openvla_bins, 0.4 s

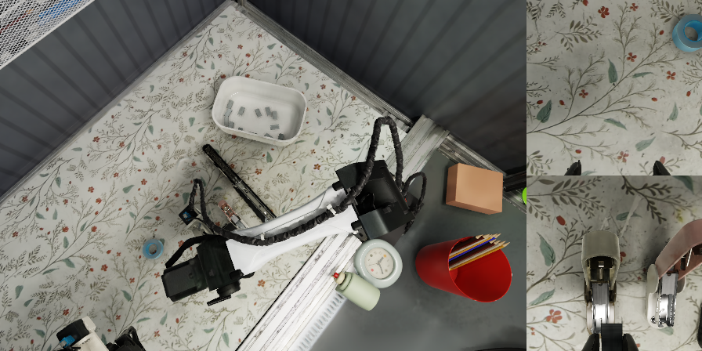R -95 151 668, -16 -2 99, 72 -69 10, 12. L -281 327 561, -30 -14 94, 80 -58 17, 47. Camera 760, 0 -27 -96

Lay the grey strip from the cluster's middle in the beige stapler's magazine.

129 135 140 128 128 128 23 128 128 128 128 128 128 127
